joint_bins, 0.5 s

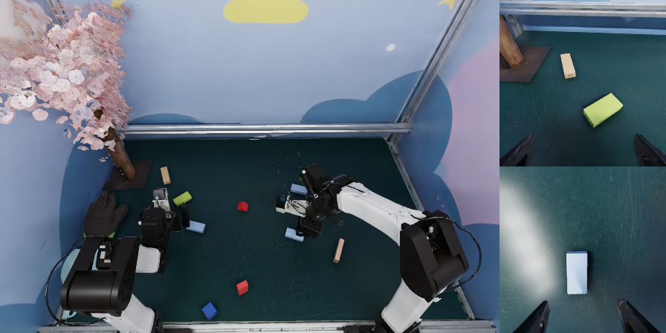R joints 27 98 71 -49 -9 -43, 305 -118 75, 11 24 -97, 94 -34 3, 64. L joints -1 92 19 49 -6 -2, 377 314 65, 91 9 -41, 9 -100 -2, 96. Camera -112 56 876, 63 -1 -77, -1 -100 0

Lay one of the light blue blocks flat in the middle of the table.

128 128 128 128 127 129 167 128 128 128 128 128 128 255
